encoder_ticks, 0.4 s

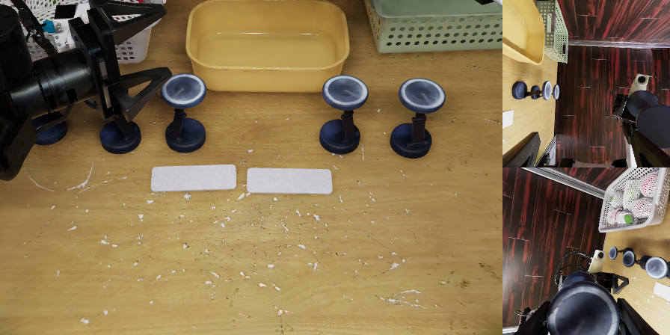R joints 20 87 75 -8 -47 57, 359 -35 338, 33 91 -24, 20 -32 -93, 61. L joints -14 86 29 57 47 -91, 335 98 215, 49 -87 -2, 4 0 100, 86. Camera -258 -1 726, 63 -1 -78, -1 -100 0
2277,3034,2902,1952,1508,2700,61,1892,3030,2372,2694,2579,1011,86

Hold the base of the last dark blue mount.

2310,3181,3134,1564,1635,2365,20,1905,3021,2375,2685,2582,1014,88
